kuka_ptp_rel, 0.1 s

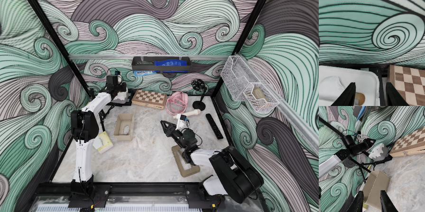R joints 27 85 19 67 -14 52, 326 -89 197, 75 66 3, 43 -45 -78, 27. L joints -8 137 123 -13 -5 -2, 675 227 195, 89 -4 -46, -5 -100 -1, 46. Camera -58 -63 799, 65 0 -76, 0 -100 0

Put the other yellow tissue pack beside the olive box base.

R: GRIP(28.0)
L: PTP_REL {A1 -0.58, A2 -4.15, A3 -5.98, A4 0.77, A5 -0.87, A6 -0.88}
L: GRIP(49.9)
